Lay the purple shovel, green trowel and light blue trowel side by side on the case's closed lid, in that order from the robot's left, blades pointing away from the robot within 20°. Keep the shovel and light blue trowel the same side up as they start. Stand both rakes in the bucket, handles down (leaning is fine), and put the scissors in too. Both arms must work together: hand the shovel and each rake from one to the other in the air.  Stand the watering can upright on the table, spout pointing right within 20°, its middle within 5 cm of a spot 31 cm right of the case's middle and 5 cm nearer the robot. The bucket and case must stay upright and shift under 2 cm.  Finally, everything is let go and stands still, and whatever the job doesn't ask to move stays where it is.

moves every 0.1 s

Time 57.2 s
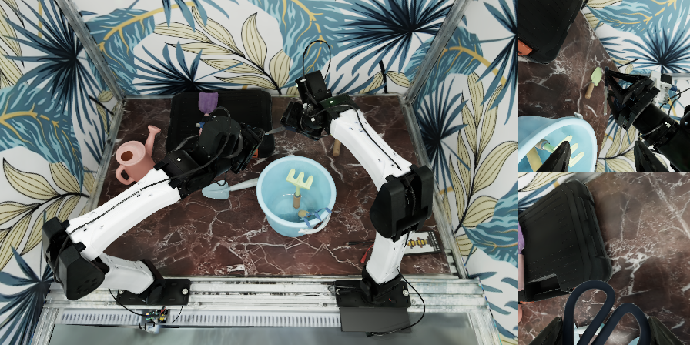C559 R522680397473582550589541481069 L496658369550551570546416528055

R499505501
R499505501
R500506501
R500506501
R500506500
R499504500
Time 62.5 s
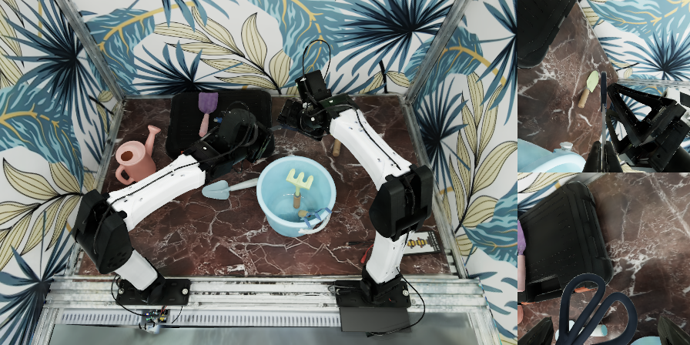C559 R522680398473582550589541481086 L505668383553549569541414530004

R516481496 L499496493501502502496
R525469496501500499500 L494492489
R542473499503501499494 L487478476498506507496
R554482499505501498494 L479465464496510512496
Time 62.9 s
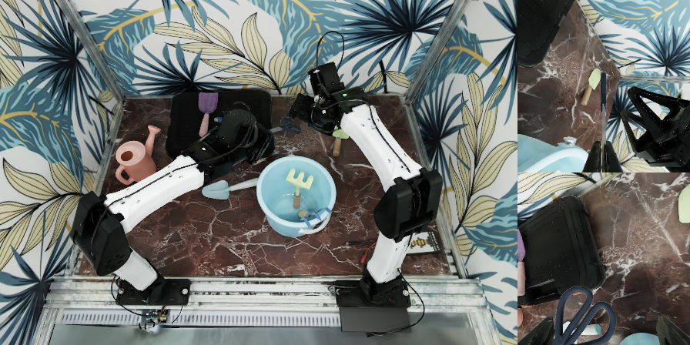C559 R532673399476581553589541479083 L504666380553551568545416529004

R559504502506502497488 L477451447494517520496
R558526506507502496492 L479448434492524526496
R546546513510501496486 L488467418488529533496
R538553519514501496490 L493493409485531539496
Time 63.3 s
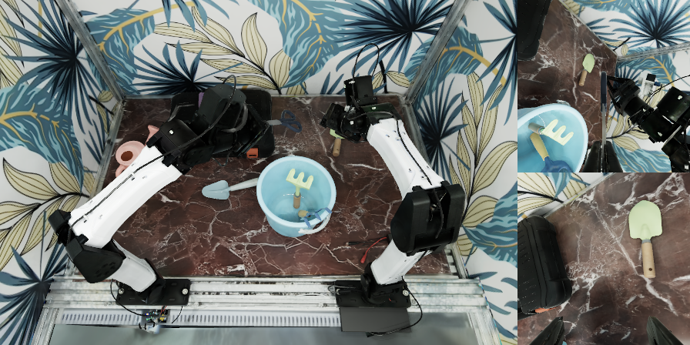C559 R554685397485581557589536473066 L503638364558557558562423513004

R529554525518501496485 L498523415483528540496
R524549530521502496490 L498543428482523540496
R519545534524503496490 L489546456485513532496
R520547536524505495495 L483535477490505522496
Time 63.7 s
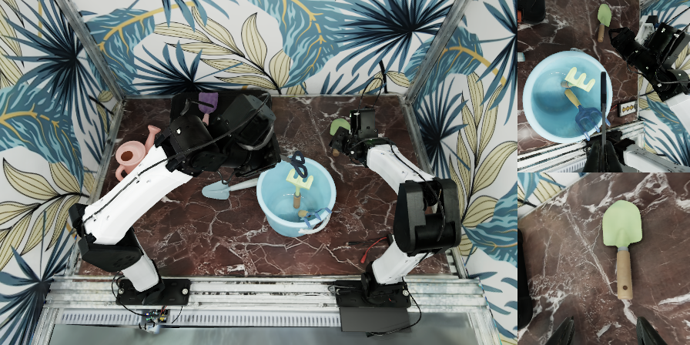C559 R562706400490574566590535474050 L508641344552577537583444501004

R518546534521505495500 L480523490493500514496
R516540529518504496500 L483514496496499509496
R510516524515503497500 L487511497497498507496
R505498520513501499500 L489509498497498506496
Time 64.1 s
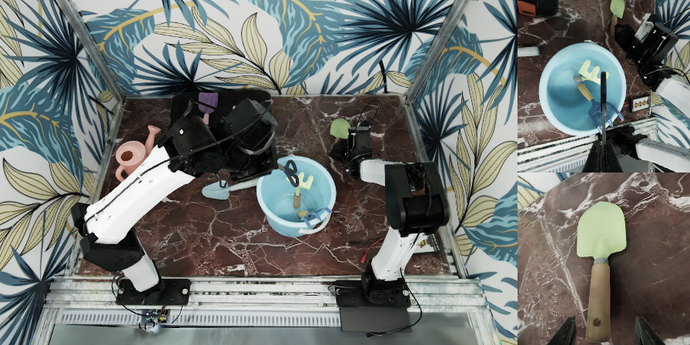C559 R567720405496567574590534474049 L505644342547582534587450501004

R502491515510500499500 L491507499497498504496
R501496509506500499500 L494505500498499503496
R501502505 L497503501
R501506502
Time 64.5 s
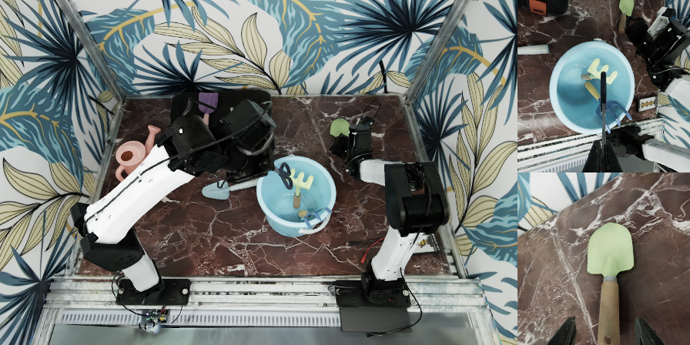C559 R567717408497561579590536476049 L503646342543584533588453503004

R500508500
R500508499
R500506499
R500503499
